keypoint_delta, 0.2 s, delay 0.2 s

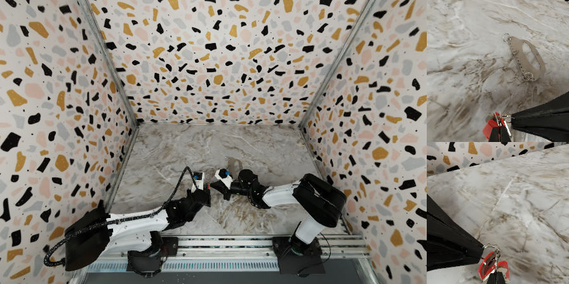R 17 766 378, -91 31 26, 30 11 95, 1. L -16 753 366, 34 46 82, 94 -24 -26, 2. Camera 874, 2 76 64, 100 -3 0

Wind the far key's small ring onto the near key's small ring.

R499493496498493500494493491 L499498500492489510501487507
